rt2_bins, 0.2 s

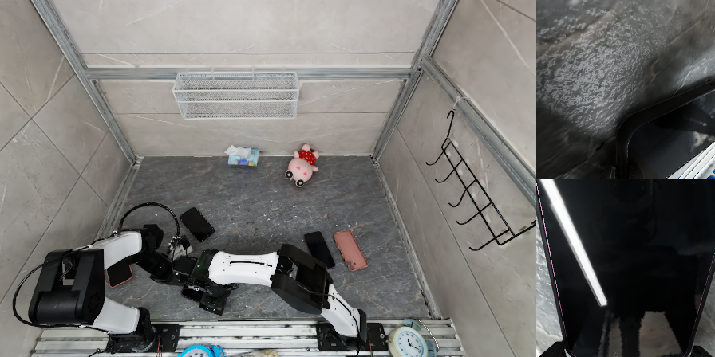R 110 85 25, -1 -2 -100, 95 -31 0, 72. L 156 222 18, -21 -52 -83, -26 -79 56, 11. Camera -117 -57 888, 64 -1 -77, -1 -100 0

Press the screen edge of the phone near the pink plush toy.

0 128 128 128 128 128 128 55 128 128 128 128 128 128 224
